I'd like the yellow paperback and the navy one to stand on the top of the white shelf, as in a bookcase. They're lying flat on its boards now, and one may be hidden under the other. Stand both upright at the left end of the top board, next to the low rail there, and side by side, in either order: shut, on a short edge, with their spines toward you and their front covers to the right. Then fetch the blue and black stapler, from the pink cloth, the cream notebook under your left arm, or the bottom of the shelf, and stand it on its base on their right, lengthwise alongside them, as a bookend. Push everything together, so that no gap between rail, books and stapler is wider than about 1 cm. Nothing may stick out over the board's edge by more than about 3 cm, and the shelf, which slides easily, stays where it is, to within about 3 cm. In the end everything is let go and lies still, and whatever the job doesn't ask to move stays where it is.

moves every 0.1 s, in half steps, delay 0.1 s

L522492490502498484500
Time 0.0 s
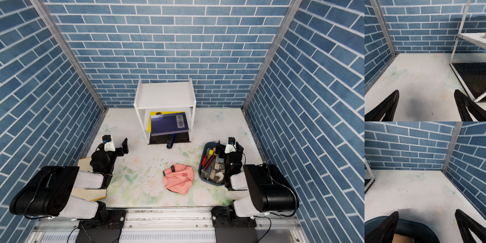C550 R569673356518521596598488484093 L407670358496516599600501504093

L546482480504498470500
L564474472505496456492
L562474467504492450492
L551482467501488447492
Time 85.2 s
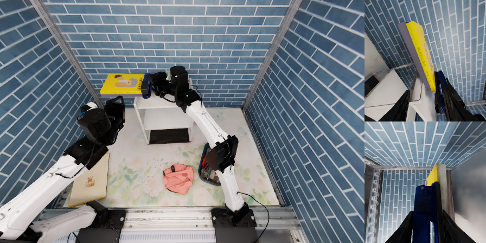C550 R458593393414505550507600502043 L434601362496505600527404506057

R497572503476498489490 L489498496512504467505
R498572505476498489490 L491498495509504474505
R498572505476498489490 L489498496508504479500
R498572505475498487490 L488500497507502482500
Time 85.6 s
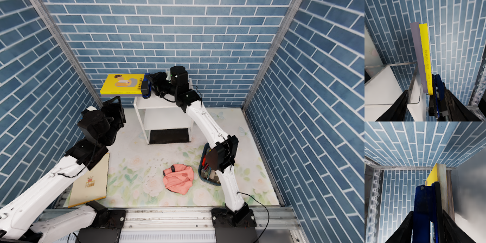C550 R458593393414505550507600502043 L432602363496503600511401503062

R498572505475498487490 L488504497506502484500
R498570505476498489490 L493500494506504489500
R497570503476498489490 L495496493506504493500
R498572505476498489490 L499494492505504496500
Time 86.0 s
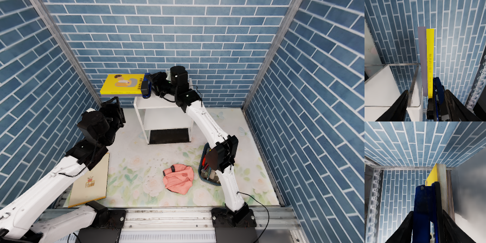C550 R458593393414505550507600502043 L430604363495503600504400503062

R498572505476498489490 L499492492506504498500
R498572505476498489490 L499494492506504498500
R497572503476498489490 L499494492506504498500
R498572505476498489490 L499494494504504498500
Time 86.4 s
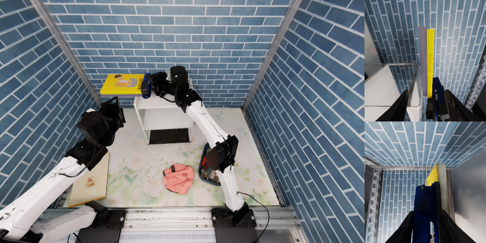C550 R458593393414505550507600502043 L430603363495502600503400502062

R497572503476498489490 L501494497
R495572504476498489490
R498572505476498489490
R498572505476498489490
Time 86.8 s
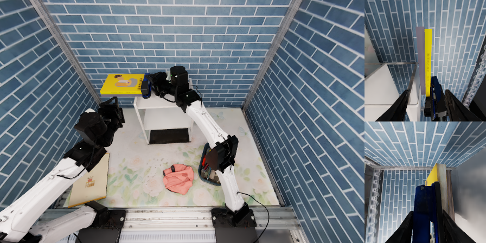C550 R458593393414505550507600502043 L430602362497501600503400501062

R495572504476498489490
R498572505476498489490
R498572505476498489490 L498504529503498501500
R497572503476498489490 L498504560
R497572503476498489490 L498506581503496501500
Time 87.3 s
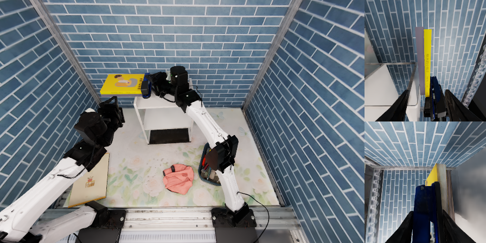C550 R458593393414505550507600502043 L429603364496500600502400500062

R498570505476498489490 L504498575
R496572506475498487490 L506480559508502499492
R496572506475498487490 L503468547510502498492
R498572505476498489490 L501468543510502498495
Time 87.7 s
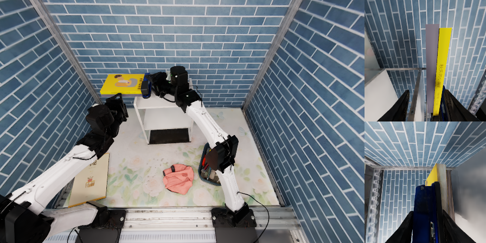C550 R458593393414505550507600502043 L429607375495502600503400502056

R498570505476498489490 L504476540506502499500
R498572505476498489490 L504484535
R498572505476498489490 L506486528
R498572505476498489490 L505486526
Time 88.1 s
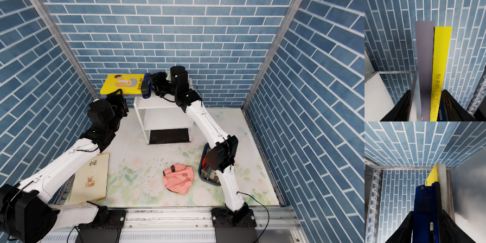C550 R458593393414506550507600502043 L428605381495500600502400500054

R498572505476498489490 L504486524
R498572505476498489490 L502486525
R498570505476498489490 L502488525
R498572505476498489490 L502490521
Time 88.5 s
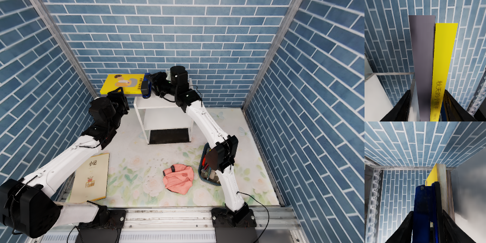C550 R458593393414506550507600502043 L428604384495500600502400500054

R498570505476498489490 L504490514
R498572505476498489490 L504490509
R498572505476498489490 L503488507
R498572505476498489490 L503488507
R498572505476498489490 L503488507
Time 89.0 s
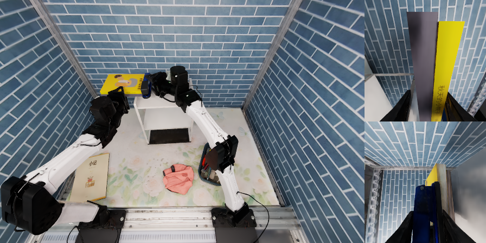C550 R458593393414506550507600502043 L428605385495500600502400500054

R495572504476498489490 L503492507503500501460
R498572505476498489490 L502496506501500502460
R498572505476498489490 L502500504501500502465
R495570504477498488490 L501498502501500502469
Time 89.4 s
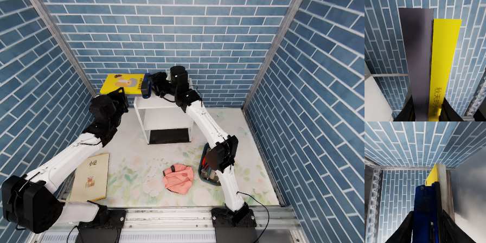C550 R458593393414506550507600501043 L429603385495499600502400499032

R497570503477498488490 L501498502501500502469
R497570503477498488490 L501498502501500502469
R498570505477498488490
R497570503477498488490
R497570503477498488490
R495570504477498488490
R497570503477498488490
R497570503477498488490
R497570503477498488490
R498570505477498488490
R497552503482498493490
R499534503488498497490
R498516501494498501490
R500498500498498505490
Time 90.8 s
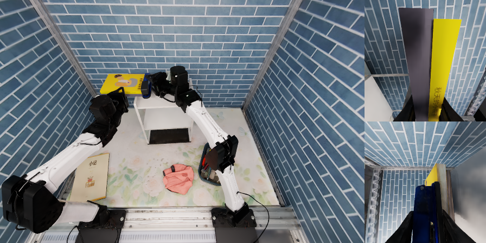C550 R458593393414506550507600501043 L429603385495499600503400499032

R509488500499498507490
R520474502499498507490
R538466501498498510490
R554456498498498510490
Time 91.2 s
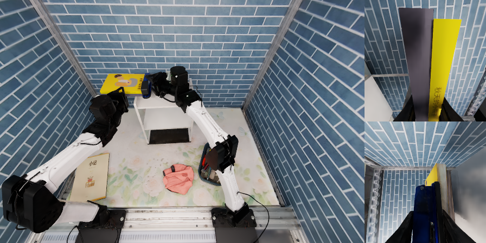C550 R458593393414505550507600501043 L429603386495499600503400499032

R577454497498498512490
R602452493498500512490
R620446491498502512490 L500494500496500506490
R626440493500502515490 L499490498490500513490
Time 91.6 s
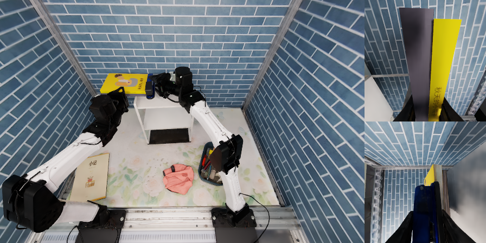C550 R465597394413508549507600496043 L429603386496499600504400499032

R589392479516500521490 L501464497491500519490
R550366461524496525490 L499468494492500517490
R523366457526492524490 L499474492497500512490
R515366454527492523490 L498480490501500508490
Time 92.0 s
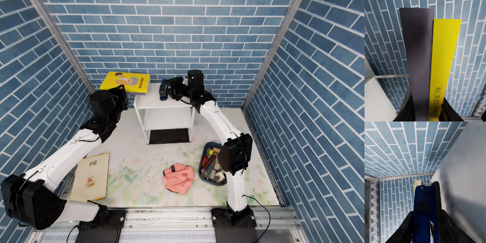C550 R477604398416514552509599488043 L429601387496504600509400504032

R515366454527492523490 L497456488501500513490
R515366454526492524490 L497430488502500521490
R515368459527492523490 L497406488503498527490
R515372463530496520490 L500396485507498532490
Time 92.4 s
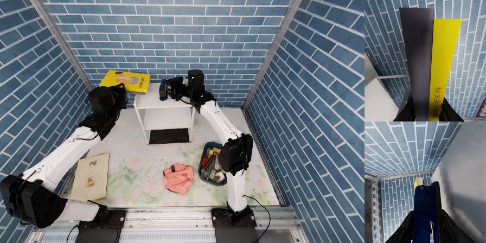C550 R477602397415513550507599486043 L430599387496507600515401508032

R512388473531498515490 L503388481513498536490
R510416487527500512490 L504386479518500540490
R506448499519502509490 L503384477520498541490
R504478509511502504490 L507382475523498542490
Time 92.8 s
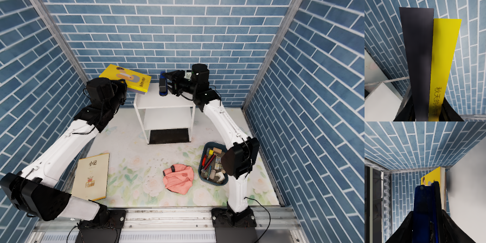C550 R478588391413502548501600496043 L431595389497513599535407514032

R503496512 L507378475524498544490
R500502511 L507376475525498543490
R498510510 L506372473527498543490
R496518511 L505370472528498540490
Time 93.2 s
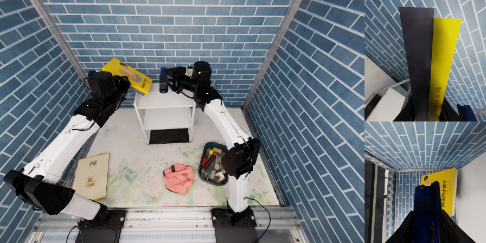C550 R479584391413498549498600501043 L434591389497516599557419515032

R496522511 L505368472530496539490
R496522511 L505370472530496539490
R496522511 L507372471532496538490
R495520509 L507376471532496538490
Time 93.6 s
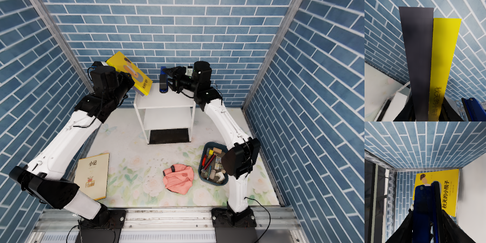C550 R479584391413498549498600501043 L438588390498517598575436513032

R496516506 L509378470532496538490
R497510503 L510382472530494539490
R500504500 L510386472530494539490
L510390472529494537490
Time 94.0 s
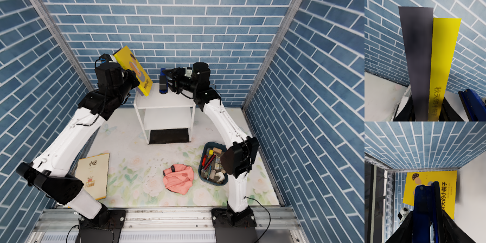C550 R478586393413499549499600500043 L443584390498516599589455509032

L508394473529494536490
L508398473530492533490
L505400472528492529490
L505404472528492525490
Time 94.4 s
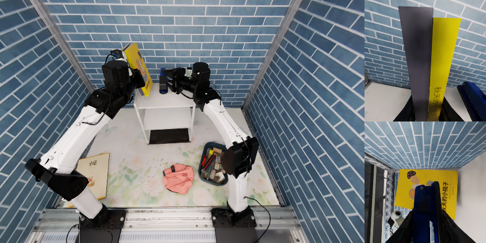C550 R478586393413499549499600500043 L449583390498515599597477506032

L503406472527492523490
L501410471528492519490
L499414472528492514490
L494414472527490508490
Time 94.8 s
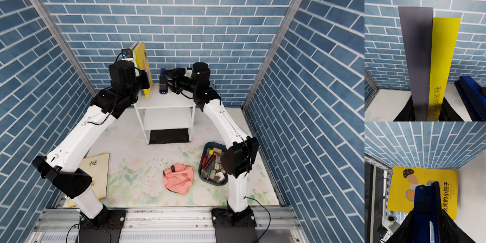C550 R478587393413500549499600499043 L453582390498514599600494503032

L493416473527490501490
L493418473526492500490
L493420475525492498490
L495424474524494496490
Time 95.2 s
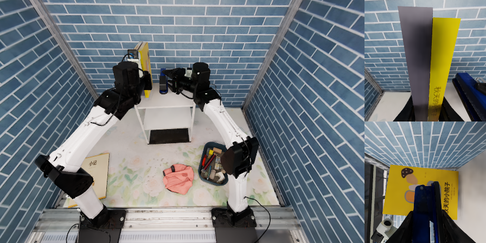C550 R478587393413500549499600499043 L456582390497514599600503503032

L491422475525494491490
L487422475524494490490
L485422476525494487490
L485422476525494487490
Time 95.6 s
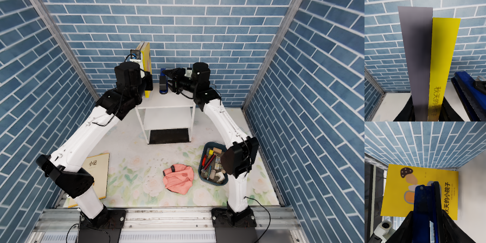C550 R478587393413500549499600499043 L457582390497513599600506502032

L485422476525494487490
L485422476524494485490
L486424478524494485490
L485424480524496485490
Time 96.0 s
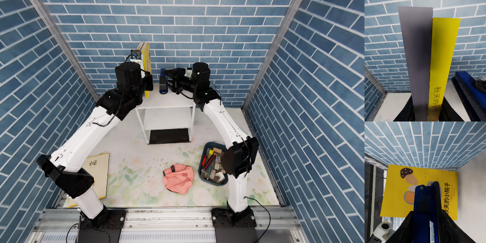C550 R478587393413500549499600499043 L457582389495513599600507504032

L486426482523498483490
L488430481521498484490
L488436481520500487490
L490446482517500488490
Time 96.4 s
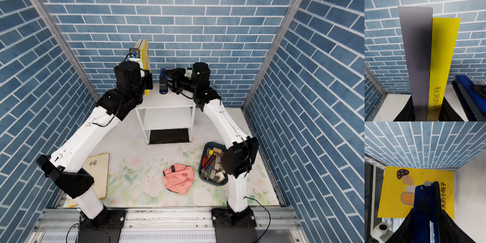C550 R478587393413500549499600499043 L456579389494509599600505506032

L494462487511502491490
L498484496505502496490
L507508506
L511526510493502503490
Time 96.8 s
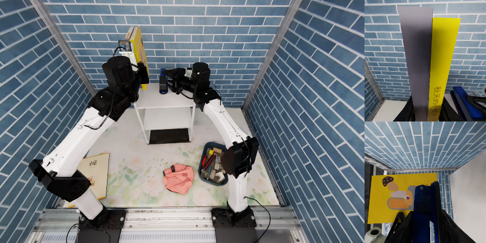C550 R478587393413500549499600499043 L454569385493500600600498507032

L512532512492502506490
L512532512492502506490
L507544512492502506490
L505556511492502506490
L500564509491500504490
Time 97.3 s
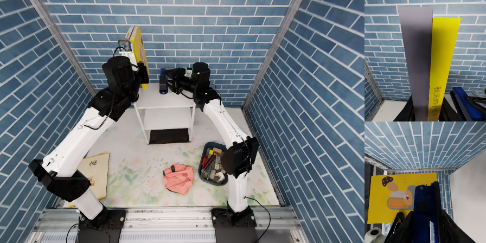C550 R478587393413500549499600499043 L454571386493500600600499507032

L491550500
L485522491
L479496483512502493490
L480488485512500493490
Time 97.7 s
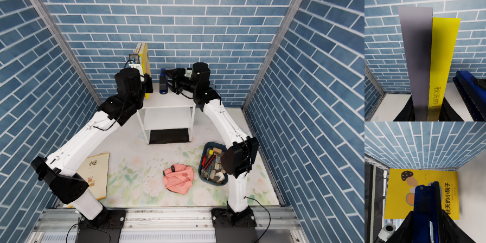C550 R478587393413500549499600499043 L455584388494507600600503506032

L481492491508500494490
L481496495507498495490
L481494497507498497490
L481498495506498498490
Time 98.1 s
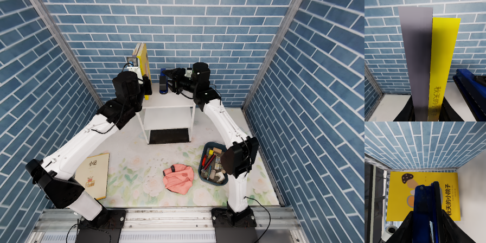C550 R478587393413500549499600499043 L455584386495505600600502505032

L479504496
L479502496
L477506497
L478512499
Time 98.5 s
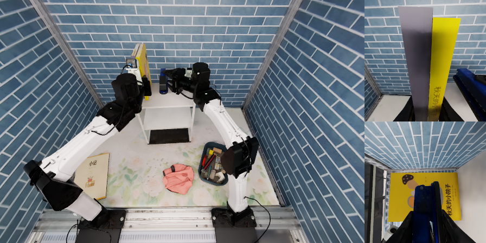C550 R478587393413500549499600499043 L454585386495503600600500505032

L478512499
L478510501
L481508502
L481508502
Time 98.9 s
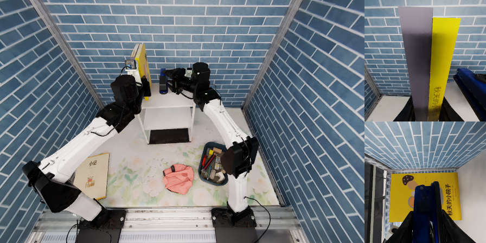C550 R478587393413500549499600499043 L454585386496502600600499504032

L483508501
L483508501
L485508500
L487508501
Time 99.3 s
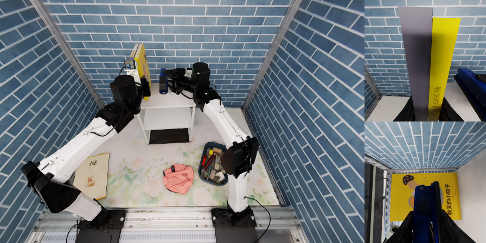C550 R478587393413500549499600499043 L453585386496502600600499504032

L489508500
L494506501
L497506499
L498508501
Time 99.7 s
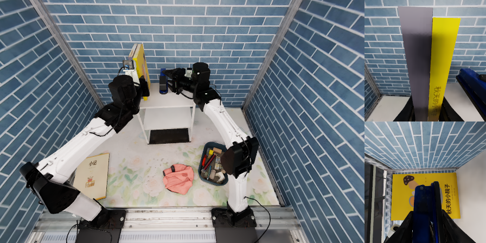C550 R478587393413500549499600499043 L452586386496502600600499504032

L498506501
L498506501
L498506501
L498506501
L498506501
L498506501
L498506501
L498506501
L498506501
L498506501
L498506501
L498506501
L498506501
L498506501
L500506500
L502508499
L502508499498500501514
L503508501498500501506
L503508501498500501505
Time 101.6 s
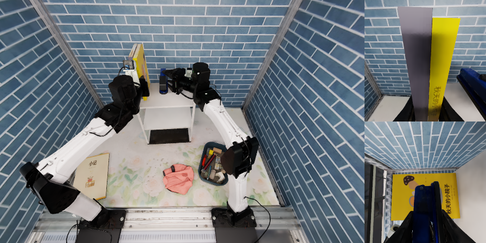C550 R478587393413500549499600499043 L451585385494501600600500506037

L514520507496506500500
L523532512491510500500
L529542516487512501500
L529544516487512501500
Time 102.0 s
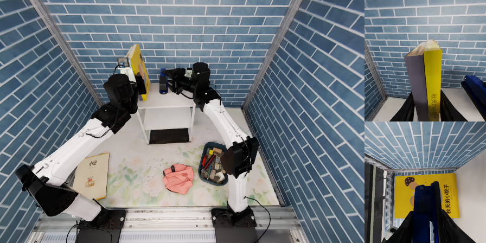C550 R478587393413500549499600499043 L448581384489497599599499511038

L529542516487512501514
L524538516489510500514
L519532514492508501508
L512520508494504502500
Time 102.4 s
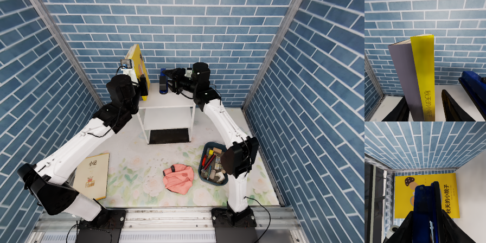C550 R478587393413500549499600499043 L451584385493501600600499507051

L505506502
hold
hold
hold
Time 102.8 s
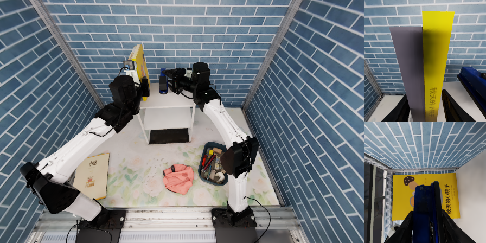C550 R478587393413500549499600499043 L452586386495503600600500505051

hold
hold
hold
L496498486502498499500
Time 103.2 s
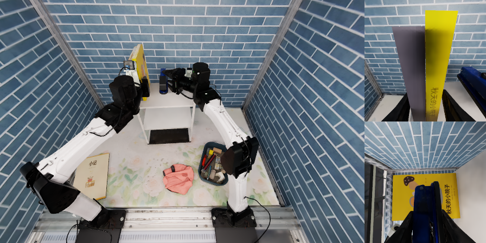C550 R478587393413500549499600499043 L452586386495503600600500505051

L494496472502496499500
L496498451
L495492433
L493482414503492497500
L487480405503488497500
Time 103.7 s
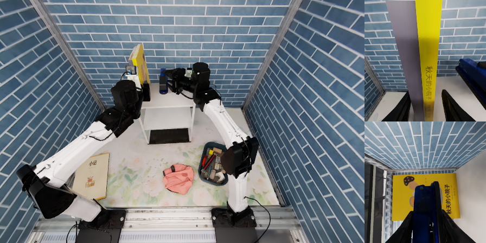C550 R478587393413500549499600499043 L453589381495505600600502505051

L495484404500488496500
L504496404497490497500
L509502420496490500500
L523504431494492501500
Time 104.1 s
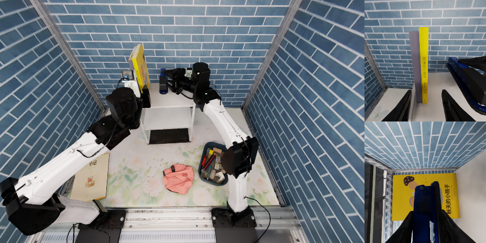C550 R478587393413500549499600499043 L456586367494504600600499506051

L536506443494492501500
L529504457496494500500
L540498476495492498500
L546500491496492500500
